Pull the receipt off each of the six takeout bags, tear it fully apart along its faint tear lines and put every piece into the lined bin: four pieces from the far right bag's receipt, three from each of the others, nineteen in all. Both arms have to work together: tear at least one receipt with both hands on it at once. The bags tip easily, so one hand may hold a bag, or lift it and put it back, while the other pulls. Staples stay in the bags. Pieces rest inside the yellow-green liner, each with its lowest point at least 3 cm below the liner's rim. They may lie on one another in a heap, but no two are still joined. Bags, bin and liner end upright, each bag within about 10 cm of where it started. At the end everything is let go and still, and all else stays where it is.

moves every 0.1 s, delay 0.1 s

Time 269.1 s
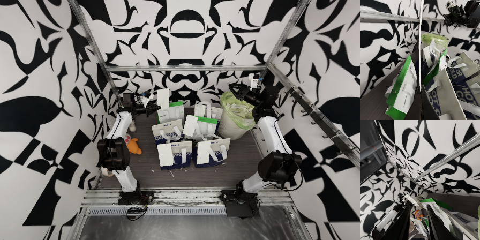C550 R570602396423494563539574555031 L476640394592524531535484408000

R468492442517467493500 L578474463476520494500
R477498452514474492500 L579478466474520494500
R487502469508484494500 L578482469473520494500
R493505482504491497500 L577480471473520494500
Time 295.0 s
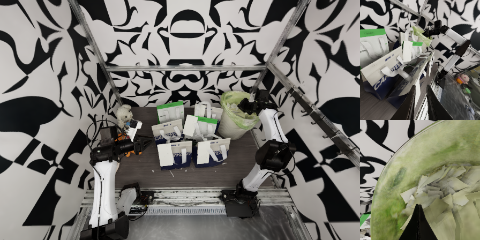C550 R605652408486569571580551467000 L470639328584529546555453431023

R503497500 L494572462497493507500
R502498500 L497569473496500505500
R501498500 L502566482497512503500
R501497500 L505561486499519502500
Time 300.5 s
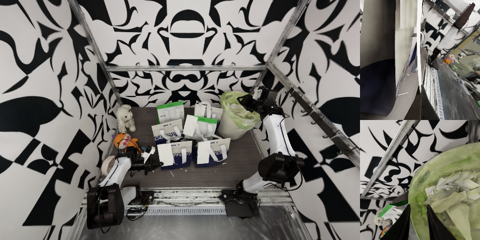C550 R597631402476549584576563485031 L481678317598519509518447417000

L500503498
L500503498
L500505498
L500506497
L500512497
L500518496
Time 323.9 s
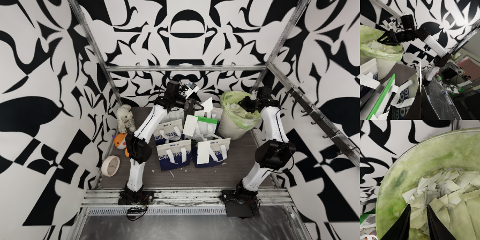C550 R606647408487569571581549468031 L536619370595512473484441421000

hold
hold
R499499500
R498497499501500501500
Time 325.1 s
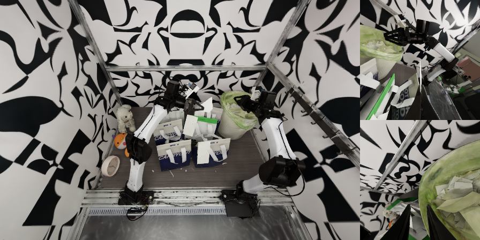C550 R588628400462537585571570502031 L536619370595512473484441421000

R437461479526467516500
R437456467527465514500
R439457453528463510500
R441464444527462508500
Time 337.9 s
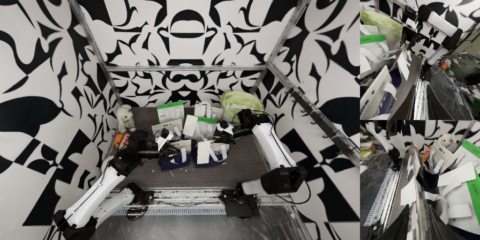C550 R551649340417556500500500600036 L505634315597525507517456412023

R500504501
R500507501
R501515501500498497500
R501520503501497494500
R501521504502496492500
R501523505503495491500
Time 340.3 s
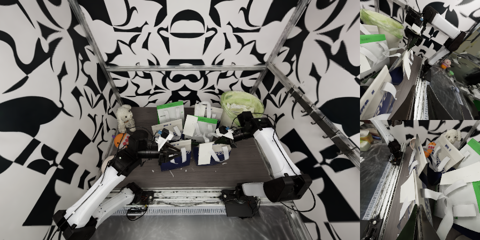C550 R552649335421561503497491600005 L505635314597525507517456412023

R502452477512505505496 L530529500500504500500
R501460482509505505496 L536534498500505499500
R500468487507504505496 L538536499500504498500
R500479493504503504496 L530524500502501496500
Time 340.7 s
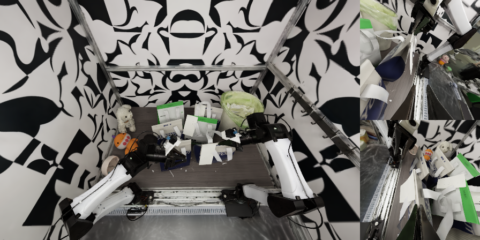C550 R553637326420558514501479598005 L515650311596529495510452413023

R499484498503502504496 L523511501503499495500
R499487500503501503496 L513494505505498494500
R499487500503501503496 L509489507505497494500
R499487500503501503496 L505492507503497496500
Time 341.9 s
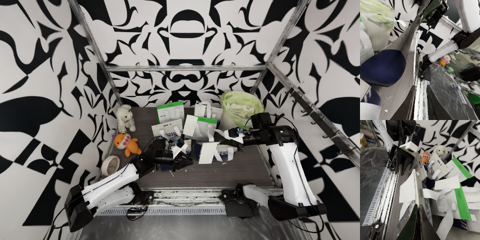C550 R553633326419556517504477597005 L520653311597525497509454412023

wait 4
L505508506502501497500
L509516513504502493500
L514518513504503493500
L515511510505503492500
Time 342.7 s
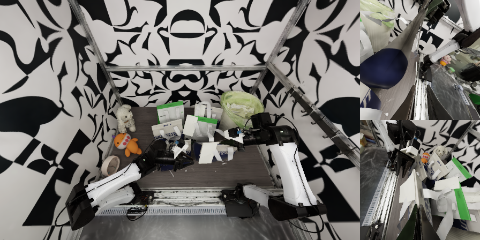C550 R553633326419556517504477597005 L522657313597524497508454412023

L518497504505503492500
L520488500506502492500
L524491498504502494500
L526494500502500496500
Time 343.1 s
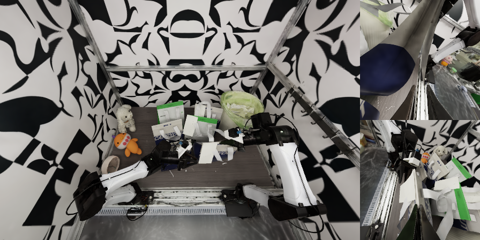C550 R553633326419556517504477597005 L529662314598520494504456410023

L521491502502498496500
L516485502503498496500
L510482503503497495500
L506484505503498496500
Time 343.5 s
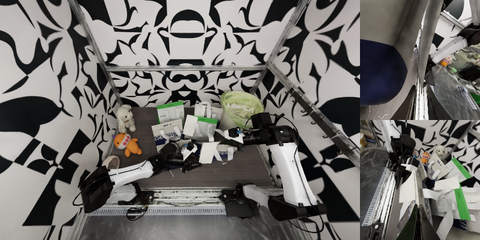C550 R553633326419556517504477597005 L534662312598519493503456410023

L504488506502498497500
L503490505
L503490505
L503490505
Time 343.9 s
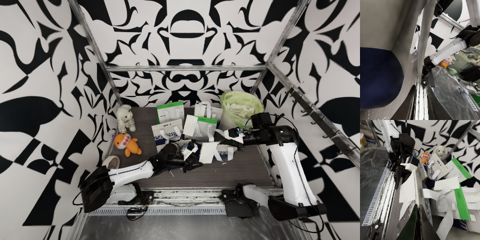C550 R553633326419556517504477597005 L534662313598519494503456410023

L502491504
L501495502
hold
hold
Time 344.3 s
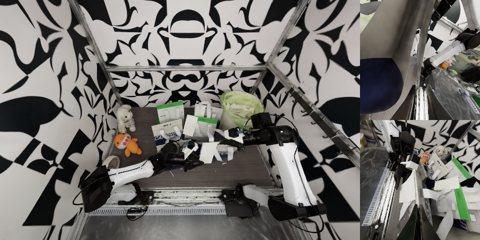C550 R553633326419556517504477597005 L535659313598517495503457410023

hold
L500492504500500500490
L500484507500500500490
L501478509500500501494
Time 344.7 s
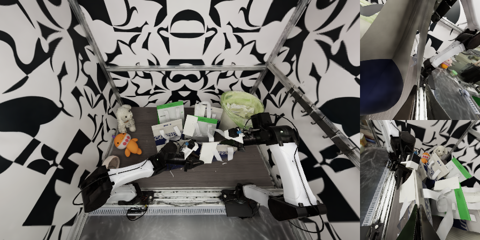C550 R553633326419556517504477597005 L536657314599516496503458409013

L499479510
L498483507498501503500
L497486506498502504500
L497492504498502503500
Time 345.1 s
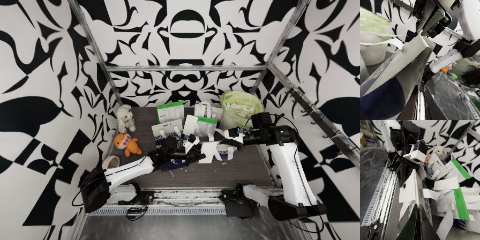C550 R553632326419555517504476597005 L536649318599515497503458409013

R500502499 L497497502
R500502498 L497503500500501502488
R500502498 L498505500500501502488
L498505500
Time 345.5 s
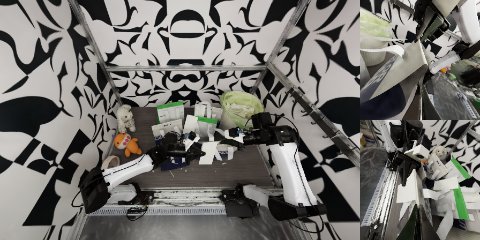C550 R553633326419556518505477597005 L536647319599516496503458410001

L498504500
L498503500
L498503500
L499504499
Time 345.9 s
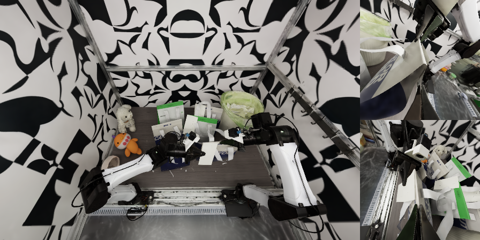C550 R553633326419556517505477597005 L536647319599516495503458409000

L499506499
L499513498
L499520497
L499525495
L500529493
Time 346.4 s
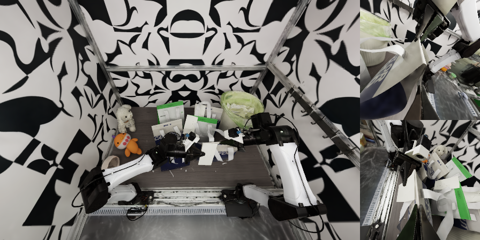C550 R553633326419556517504477597005 L536648318599515495502459409000

R500499502 L492525488497500503500
R500498502 L485522484496500504500
R500504505500499501496 L472503483496500502500
R499509508498498500496 L462483483497501499500
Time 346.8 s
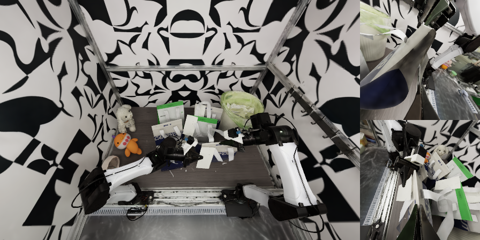C550 R552633326419556516504478597004 L533654316598518495503457410000

R498524516494497499497 L457466487495504498500
R497538524491496498497 L457463488492507500500
R496547528489495498497 L461462488488510502500
R496548530490494498497 L462458486487512501500
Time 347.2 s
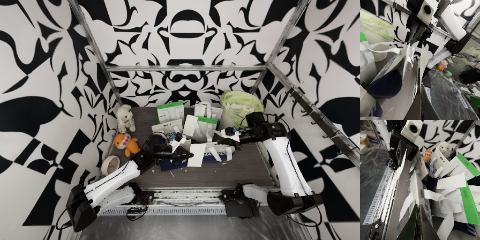C550 R552642331419558508501487599004 L518640316599514495502455411000

R497539525492494498497 L462458483486513501500
R497531520494495499497 L462459481486514501500
R498521512496496499497 L470469480488513501500
R499516506497497499497 L478480481489512501500
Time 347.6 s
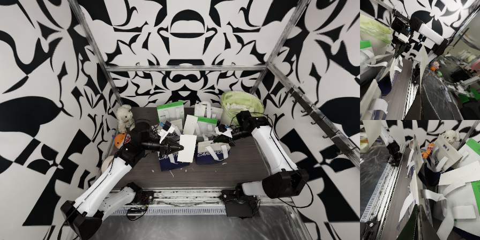C550 R551653340420560501496494600004 L505623316599512489496449414000

R499511502497498499497 L490497483490510502500
R499511502497498499497 L496504487492507502500
R499511502497498499535 L499505490495505501500
R499511502497498499535 L500502492498504500500
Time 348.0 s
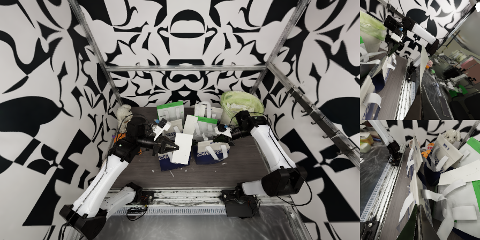C550 R551653340419559501496493600014 L503623314598512481492442419000

R500511501497498499523 L500501494499503500500
R500509497496499498500 L500500495
R501507496496499498500 L500500496
R501505496497500499500 L501499497
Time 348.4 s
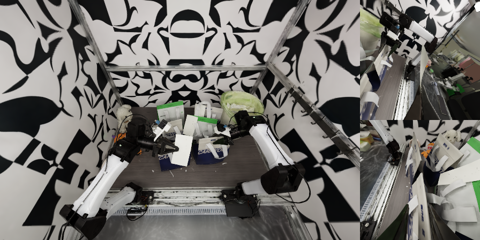C550 R551655341419559499494493600038 L503623313597512480491441420000

R502498497497500499500 L501499498
R503490498
R504480513497507501500
R505470528498513504500
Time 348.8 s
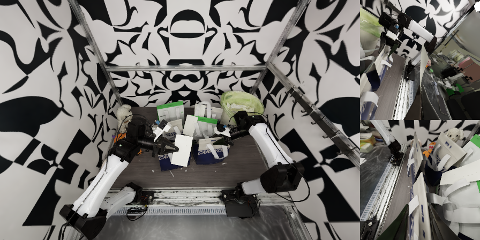C550 R551654341419559497494497600038 L503623313597512479491441420000

R503469548497523510500 L504498506
R502471564495530516500 L507498512
R501469571493532521500 L516497528501501499500
R501464572492531525500 L523496540
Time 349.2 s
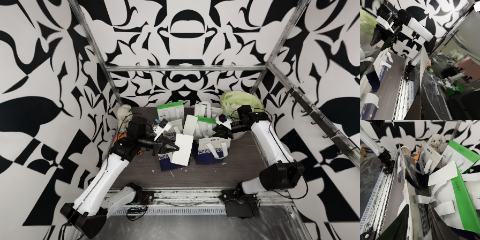C550 R551647355415551514518503598038 L504622315597512479490442420000

R503456566493527528500 L529496551501501499500
R505449560493523529500 L531495554501501499500
R507442549493518531500 L530492552
R508437541494514531500 L530489551503502498500
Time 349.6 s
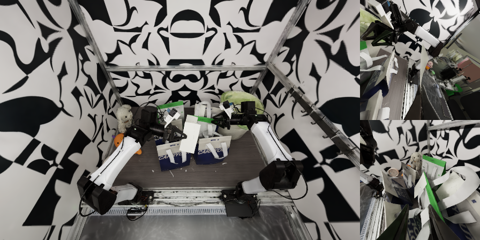C550 R552639370411534530538518591038 L513623331596512477489439421000

R509437528493508531500 L529491550503502499500
R510434518494505530500 L529494551
R511436506494500527495 L529498550500502500500
R511439497494498524495 L529500549
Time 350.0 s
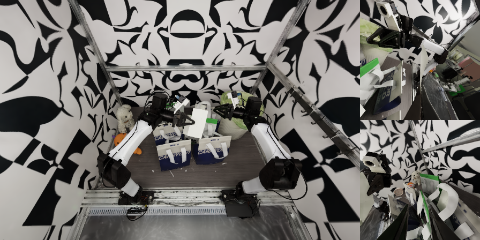C550 R554626378408512536538541583037 L523619348596512476487442419000

R511444487494495520500 L529501548
R510451481494494518500 L528502547497502501500
R508461480496494513500 L522503536497502502500
R507468482498496510500 L516505527496502502500
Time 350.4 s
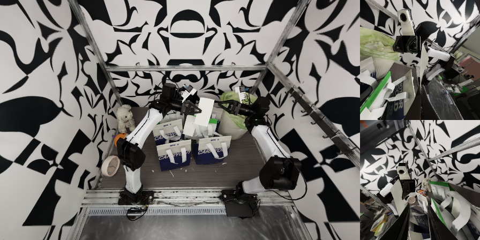C550 R556614375405497530523557579033 L533616365596511474484445418000

R505475488501498506500 L508509512495501503500
R505482493502500504500 L503510504495501502500
R504487498503502503500 L501510501495500502500
R505489501503503503500 L501509501496500502500
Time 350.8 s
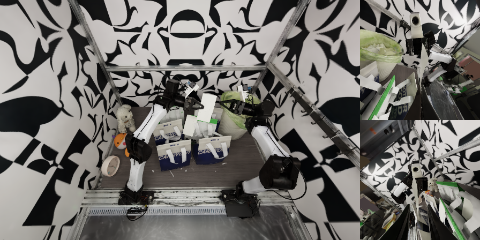C550 R556609371403493525516561578033 L536616369596511473484444419000

R505491502504504502500 L501508501496500502500
R505492503504504502500 L501507501497500502500
R505493503503504502500 L501507501
R503493503503503502500 L501506502
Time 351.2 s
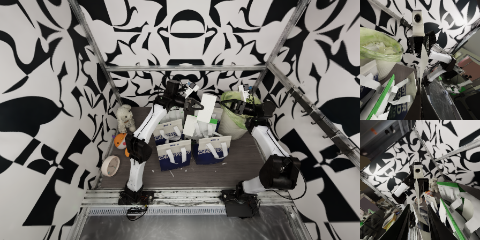C550 R557609371404493525516560579033 L536617369595512473484442420000

R502495503502503502500 L501505502
R501497502 L501504503
R501499502 L501502502
hold
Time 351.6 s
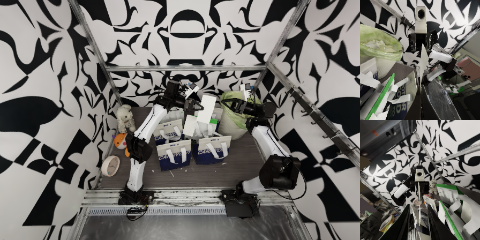C550 R558607371404490528517558580033 L536619370595512472485440421000

L500498500
L500497500
L500498500
hold
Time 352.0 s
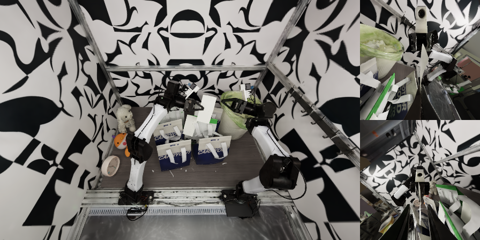C550 R558607372405490528517558579033 L536618370595512472485441421000

hold
hold
R495501500
R491502501
R481503503
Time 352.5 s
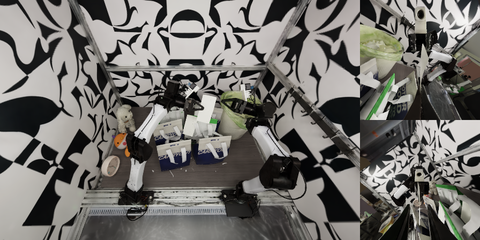C550 R558607372405490529518559579033 L536618370595512472485441421000

R472502505
R468499505
R472495505
R483491504503501499500
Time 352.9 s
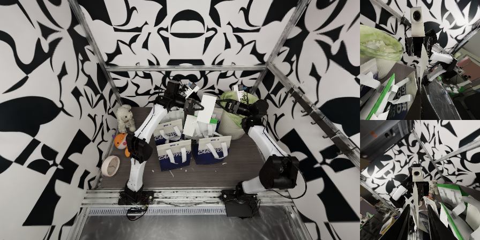C550 R549610374404491528516561577033 L536618370595512472485441421000

R490491503504501499500
R495493502503501499467
R495494500503500499467
R495493499503499499487
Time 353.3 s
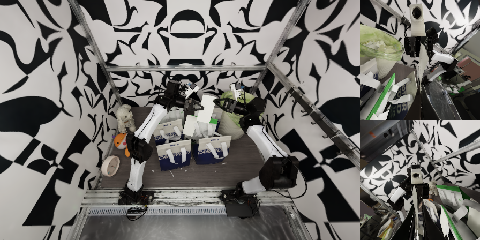C550 R547609375405491529518560578007 L536619370596513473486441421000

R496495500 L500497496
R496495500 L500497496
R496495500 L500497496
R501495499 L500497496
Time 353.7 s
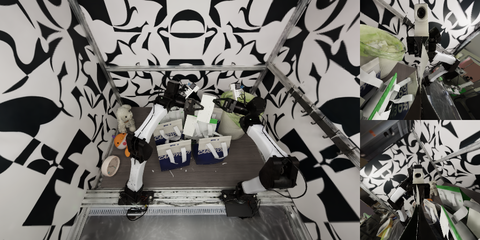C550 R547609375405491529518559578000 L536619371596513474487441420000

R505496497 L500498495
R517499500501501501500 L500498496
R528501502500502501500 L500498496
R537497522497509503500 L500499497
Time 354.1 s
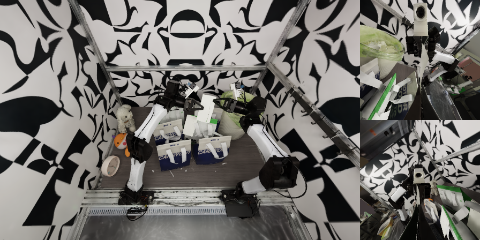C550 R548608373404491526516559579000 L537619370595512473485442420000

R546492544494517504500 L498500500
R552486567488528505500 L496500502
R546481570485531505500 L497501504
R548485566482534502500 L498501504
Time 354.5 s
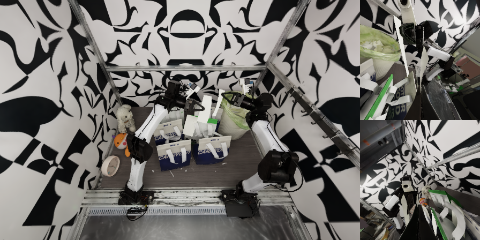C550 R563604390413490548531566569000 L537618368595511470482441421000

R553495563479537498500 L499501503
R558514554475537494500 L499501503
R563529545472537492500 L500501503
R564542529470535488500 L500501503
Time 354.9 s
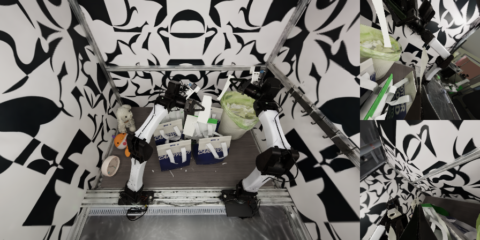C550 R577597407435502576553573543000 L537618368595512470482441421000

R563546516468533485500 L499501503
R560552503468529482500 L499500502
R557556495468525482500
R549569496469519483500
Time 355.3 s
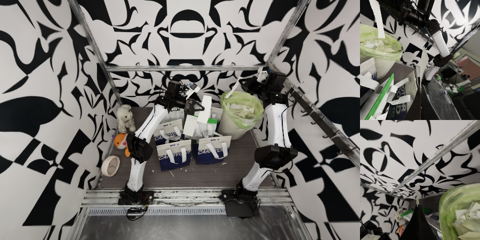C550 R592605412461528588569572508000 L537619369595512472484441421000

R543576502471514486500 L499498500
R535580506473509488500 L499498499
R531576509476506489500 L499498499
R524555506483503491500 L500498499
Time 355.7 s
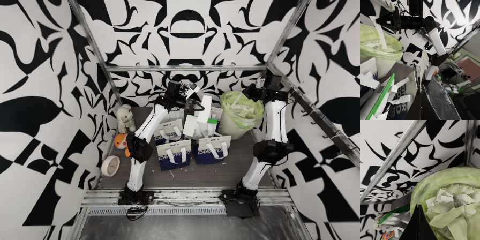C550 R605631414481561577578557474000 L537619369595512472485440421000

R518535503489502493500 L500497499
R512513500496501496500 L500497499
R507499500 L500497499
R505495501 L500497499
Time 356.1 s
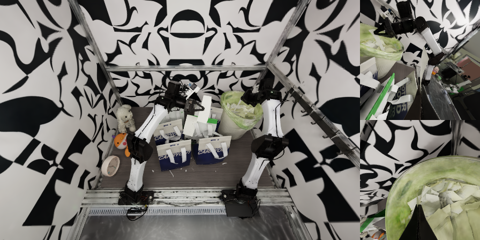C550 R609641415487571570581548466000 L537619369595512472485440421000

R504494501 L500497499
R503494502503499501500 L500497499
R503494502503499501500 L500498499
R502494502503499501500 L500497499
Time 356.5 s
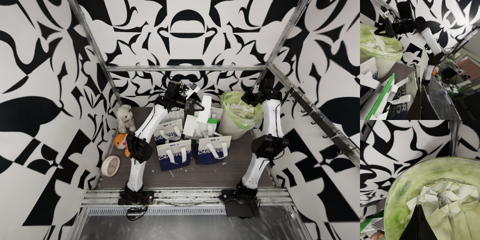C550 R610641415488571570581548466000 L537619369595512472485441421000

R500495502 L500498499
R498495502
R497496502
R498497501
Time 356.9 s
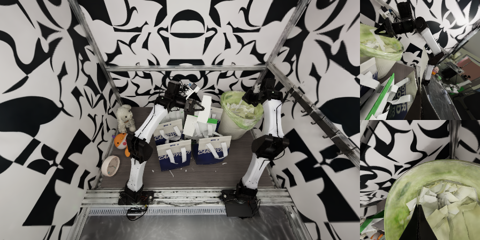C550 R611640415487570571581548467000 L537619369595512472485441421000

R499499499
R499499499
hold
hold
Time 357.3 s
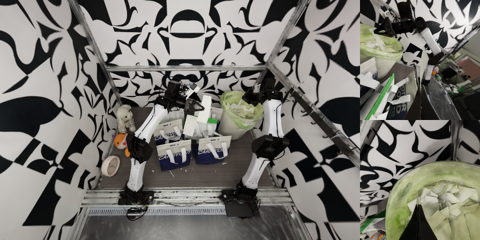C550 R610640416487569571581549468000 L537619369595512472484441421000

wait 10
R500500499499500500532
R500500499500500500532
R500499499500500500521
R500498500
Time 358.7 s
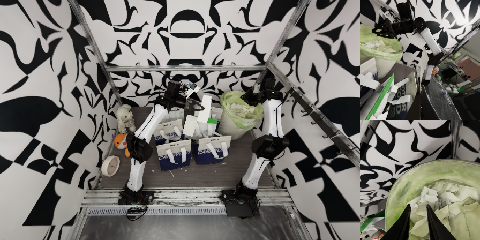C550 R610640415487569571581549467031 L537619369595512472484441421000

R500498500
R500498501
R498496500
R497494499502500500500
R483481491508498503500
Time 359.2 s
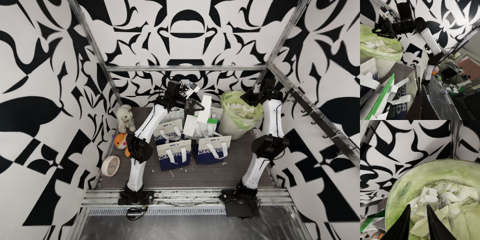C550 R610640415487569571581549467031 L537619369595512472484441421000

R470469483514497506500
R453457477522493511500
R440445479529489514500
R433451488532483517500
